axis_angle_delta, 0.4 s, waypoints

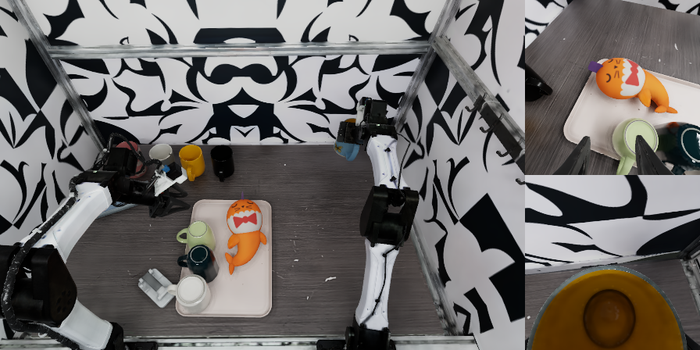R 636 -381 171, 73 2 -68, -6 -99 -9, 88. L 352 149 194, 21 -77 -60, -96 -29 4, 44. Camera -118 -64 897, 62 -1 -78, -1 -100 0

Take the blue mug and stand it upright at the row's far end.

right position: -1.3 -0.6 -5.1; rotation: -0.90 0.40 0.15 5.1; gripper: 6.9
left position: -3.3 3.5 -5.9; rotation: 0.67 0.25 -0.70 17.8; gripper: 4.4
